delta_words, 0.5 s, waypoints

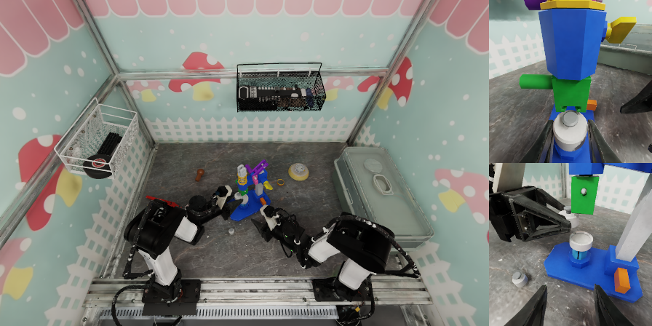R 58 801 365, -69 26 68, 70 0 72, 49. L -29 771 435, 82 11 56, 56 -2 -83, 33. Camera 883, 0 78 63, 100 0 0

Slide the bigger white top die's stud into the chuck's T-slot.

R right 0 open 1 L up 4 tipaway 1 close 12
